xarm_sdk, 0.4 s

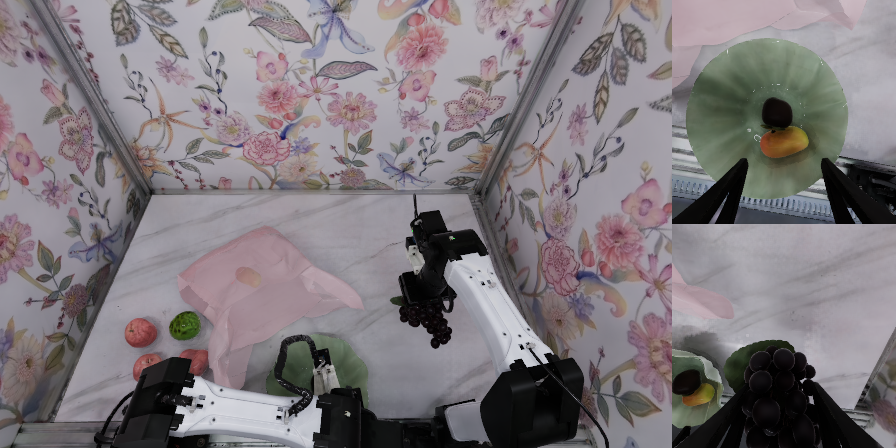R 255 -255 170, 15 1 -99, 18 -98 1, 61. L 54 -56 109, 48 5 -87, 20 -98 5, 75. Camera -127 -62 884, 64 -1 -77, 0 -100 1
right.set_servo_cartesian([255.1, -255.2, 170.1, 179.2, -8.6, 10.7])
right.set_gripper_position(549)
left.set_servo_cartesian([54.5, -55.8, 109.3, 176.4, -28.8, 13.4])
left.set_gripper_position(681)

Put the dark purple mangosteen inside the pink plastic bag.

right.set_servo_cartesian([254.9, -255.3, 170.2, 179.2, -8.6, 10.7])
right.set_gripper_position(463)
left.set_servo_cartesian([62.2, -40.2, 101.5, 180.8, -31.3, 11.4])
left.set_gripper_position(677)
